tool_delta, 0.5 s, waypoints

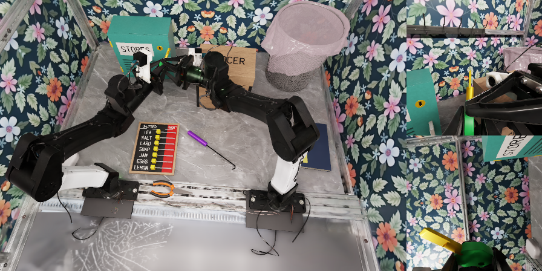R -123 581 559, -92 -1 39, -5 100 -8, 36. L -130 579 561, 56 -8 83, 83 -1 -56, 19. Camera 878, 0 89 46, 100 0 0

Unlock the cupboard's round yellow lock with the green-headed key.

R500500500500500500492 L500498499500500500481
